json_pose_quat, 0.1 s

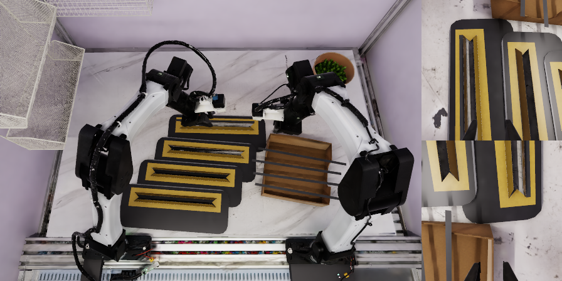R 362 -179 110, -1 24 -97, 100 -9 -3, 22. L 384 33 105, -10 -64 -76, -99 9 6, 21. Camera 40 24 863, 34 0 -94, 2 -100 0
{"right": {"position": [0.362, -0.179, 0.110], "rotation": [0.092, -0.736, -0.667, -0.077], "gripper": 0.022}, "left": {"position": [0.384, 0.033, 0.105], "rotation": [0.275, 0.640, -0.685, 0.213], "gripper": 0.021}}

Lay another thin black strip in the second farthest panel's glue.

{"right": {"position": [0.321, -0.243, 0.117], "rotation": [0.089, -0.731, -0.671, -0.089]}, "left": {"position": [0.361, -0.035, 0.124], "rotation": [0.247, 0.640, -0.693, 0.223], "gripper": 0.022}}
